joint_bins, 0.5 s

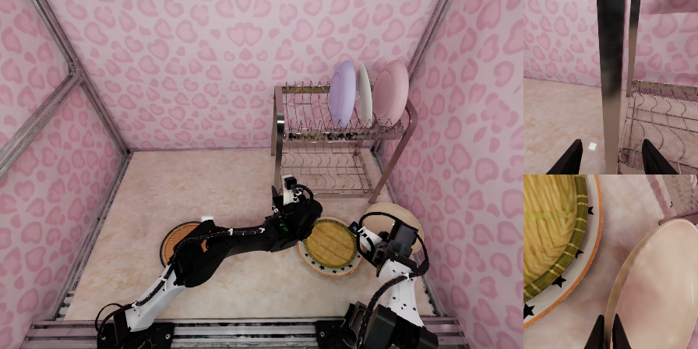R joints -31 58 25 -19 -8 -74, 242 -424 67, 59 -19 -78, 53 -64 56, 7. L joints -62 140 107 15 -76 -18, 412 -121 157, 96 26 -9, 26 -97 0, 56. Camera -130 -52 873, 64 0 -77, -1 -100 -1

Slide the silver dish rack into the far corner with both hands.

121 107 172 37 89 138 0 128 128 128 128 128 128 155
